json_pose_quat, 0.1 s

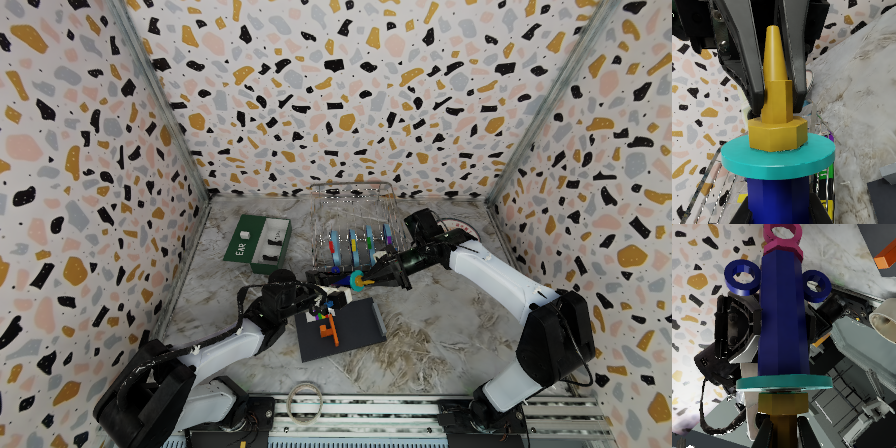R 242 -17 244, -29 91 -31, -52 -42 -75, 13. L 261 35 205, 47 -87 -14, -68 -25 -69, 28. Camera -110 67 870, 64 -1 -77, 1 -100 2
{"right": {"position": [0.242, -0.017, 0.244], "rotation": [0.520, -0.795, 0.144, 0.276], "gripper": 0.013}, "left": {"position": [0.261, 0.035, 0.205], "rotation": [0.098, 0.456, -0.604, 0.647], "gripper": 0.028}}

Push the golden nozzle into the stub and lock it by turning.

{"right": {"position": [0.243, -0.016, 0.253], "rotation": [0.552, -0.762, 0.134, 0.312], "gripper": 0.000}, "left": {"position": [0.269, 0.041, 0.220], "rotation": [0.030, 0.456, -0.560, 0.691], "gripper": 0.016}}
